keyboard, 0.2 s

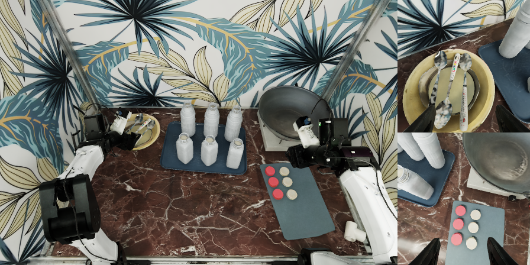R 332 644 416, -12 80 58, 97 -4 26, 58. L -268 727 561, 33 58 74, 90 3 -43, 74. Camera 884, 1 79 61, 100 -1 0

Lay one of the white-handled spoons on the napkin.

R> d1 r7 w3 i2 e2 j1 L> d1 f3 w6 k1
